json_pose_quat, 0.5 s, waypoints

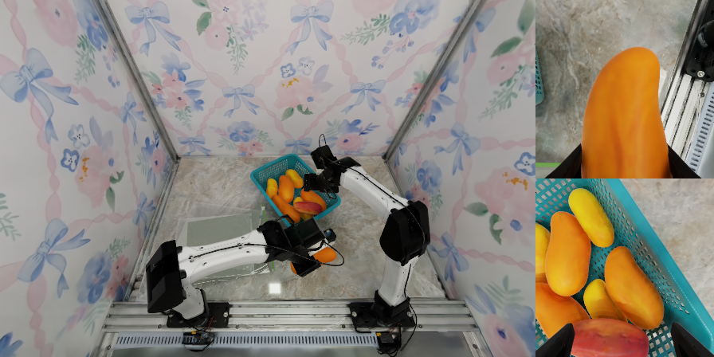R 431 -127 154, 41 6 -91, -1 -100 -7, 85. L 133 -59 172, 12 -48 -87, -93 -36 7, 60. Camera -113 73 882, 63 0 -78, 0 -100 0
{"right": {"position": [0.431, -0.127, 0.154], "rotation": [0.035, -0.977, 0.011, -0.208], "gripper": 0.085}, "left": {"position": [0.133, -0.059, 0.172], "rotation": [0.171, 0.803, -0.540, 0.188], "gripper": 0.060}}

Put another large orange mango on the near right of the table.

{"right": {"position": [0.467, -0.041, 0.162], "rotation": [0.031, -0.971, 0.036, -0.233], "gripper": 0.084}, "left": {"position": [0.123, -0.066, 0.094], "rotation": [0.190, 0.777, -0.564, 0.206], "gripper": 0.056}}
